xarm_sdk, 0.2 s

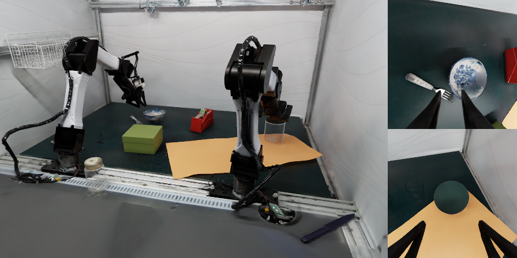R 354 -380 131, 72 -19 -67, -26 -97 0, 95. L 496 250 90, 44 -33 -83, -19 -94 27, 39. Camera -679 -314 495, 89 22 -39, 24 -97 0
right.set_servo_cartesian([353.7, -379.9, 131.4, 179.8, -48.2, -14.8])
right.set_gripper_position(850)
left.set_servo_cartesian([495.8, 250.2, 89.8, 162.0, -28.6, -2.4])
left.set_gripper_position(348)

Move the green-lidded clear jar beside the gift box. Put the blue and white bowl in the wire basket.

right.set_servo_cartesian([355.6, -380.8, 129.8, 179.8, -48.3, -15.0])
left.set_servo_cartesian([495.4, 249.9, 89.0, 162.0, -28.5, -2.5])
left.set_gripper_position(346)
